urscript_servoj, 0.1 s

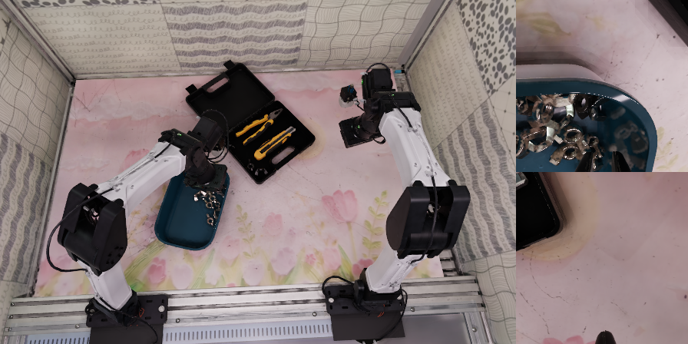R joints -1 105 92 -62 -4 -16, 403 -300 138, 24 7 -97, 25 -97 -1, 0. L joints -32 112 84 -58 12 -16, 303 71 66, -6 -24 -97, -27 -93 24, 15. Camera -8 -29 924, 38 -2 -92, -5 -100 0
servoj([-0.0200, 1.8317, 1.6091, -1.0843, -0.0737, -0.2715]) # right
rq_move(255) # right
servoj([-0.5598, 1.9471, 1.4717, -1.0045, 0.2095, -0.2871]) # left
rq_move(214) # left

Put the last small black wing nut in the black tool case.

servoj([-0.5666, 1.9810, 1.4685, -0.9862, 0.1732, -0.3080]) # left
rq_move(216) # left
